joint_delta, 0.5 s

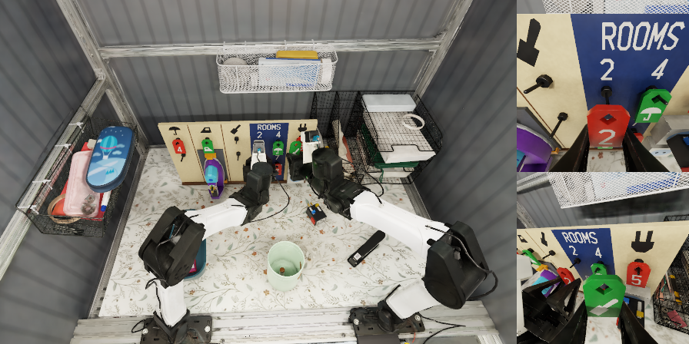R joints 33 89 64 7 12 14, 430 -67 279, 89 34 -29, 29 -94 -19, 35. L joints -40 108 68 29 -38 -5, 475 43 227, 99 -3 -17, -3 -100 -1, 36. Camera -112 57 900, 61 -1 -79, -4 -100 -2

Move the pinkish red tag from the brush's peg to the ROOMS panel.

R500500500500500500465 L511512516495514504464
